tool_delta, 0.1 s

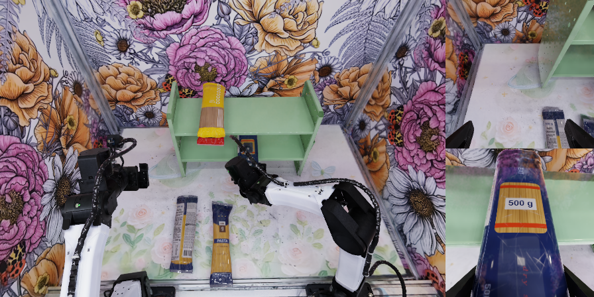R 93 754 550, 8 51 86, 100 -7 -5, 77. L -274 589 422, -2 57 82, 100 1 2, 94. Camera 894, 0 77 64, 100 0 0

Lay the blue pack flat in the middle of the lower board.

R501482500510499502460 L500500500500500500501
